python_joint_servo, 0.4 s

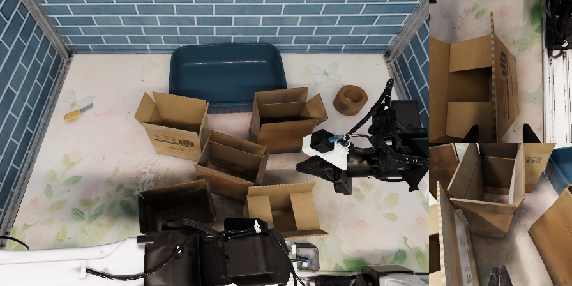R joints 4 70 51 -52 -51 -67, 236 -164 172, 18 79 -59, 98 -20 2, 0. L joints -83 84 67 -37 -14 14, 83 -72 175, 31 -55 -78, -94 -5 -35, 39. Camera -2 10 715, 48 3 -88, 2 -100 -2
right.servo_j([0.062, 1.215, 0.893, -0.899, -0.882, -1.163])
right.gripper.move(0.000)
left.servo_j([-1.457, 1.461, 1.174, -0.644, -0.250, 0.245])
left.gripper.move(0.039)

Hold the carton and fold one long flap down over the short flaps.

right.servo_j([0.067, 1.222, 0.911, -0.935, -0.911, -1.160])
left.servo_j([-1.445, 1.450, 1.148, -0.623, -0.266, 0.262])
